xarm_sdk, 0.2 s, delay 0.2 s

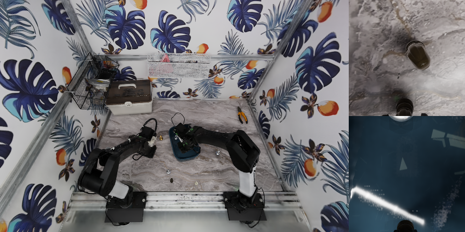R 285 -9 39, 18 10 -98, 48 -88 0, 10. L 255 210 34, 20 -7 -98, -34 -94 0, 30. Camera -127 58 887, 62 0 -78, 0 -100 0
right.set_servo_cartesian([285.4, -9.3, 39.0, -179.8, -11.9, 28.6])
right.set_gripper_position(93)
left.set_servo_cartesian([254.9, 210.5, 33.6, 179.9, -12.3, -19.9])
left.set_gripper_position(268)

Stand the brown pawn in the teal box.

right.set_servo_cartesian([282.8, -10.9, 28.7, -179.9, -11.5, 28.8])
right.set_gripper_position(54)
left.set_servo_cartesian([254.0, 210.4, 28.4, 180.2, -11.3, -20.0])
left.set_gripper_position(174)
